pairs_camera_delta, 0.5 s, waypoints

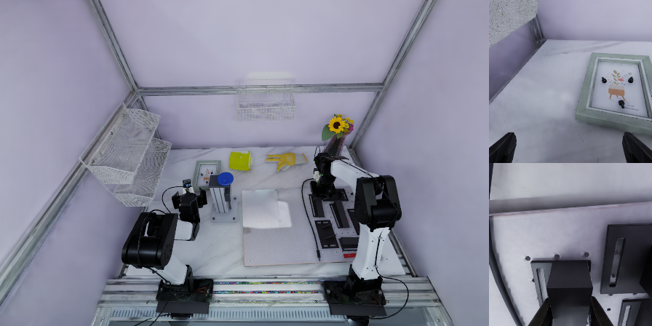R 349 164 948, 2 66 75, 100 0 -3, 29. L -256 134 924, -30 -46 84, 96 -15 25, 95. Camera 879, -3 -65 -76

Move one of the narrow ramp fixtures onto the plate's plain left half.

R: position x=-36 y=-5 z=-42 rotation rx=-0.1 ry=-0.3 rz=-0.6 grip=-10 | L: position x=+0 y=+0 z=+0
